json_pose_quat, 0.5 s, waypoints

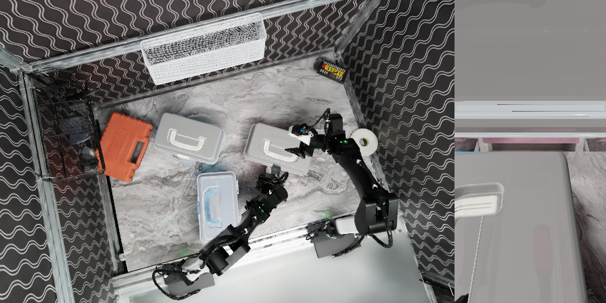R 380 -218 127, 37 68 -63, 84 -53 -8, 77. L 282 -124 16, 67 -42 -61, -54 -84 -1, 47. Camera 212 85 1246, 17 -4 -98, -26 -97 0
{"right": {"position": [0.380, -0.218, 0.127], "rotation": [0.240, -0.800, -0.421, -0.355], "gripper": 0.077}, "left": {"position": [0.282, -0.124, 0.016], "rotation": [0.120, 0.860, -0.251, 0.427], "gripper": 0.047}}

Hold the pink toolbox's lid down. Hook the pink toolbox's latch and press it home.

{"right": {"position": [0.377, -0.217, 0.124], "rotation": [0.248, -0.801, -0.419, -0.348], "gripper": 0.075}, "left": {"position": [0.256, -0.107, 0.067], "rotation": [0.104, 0.887, -0.252, 0.372], "gripper": 0.046}}
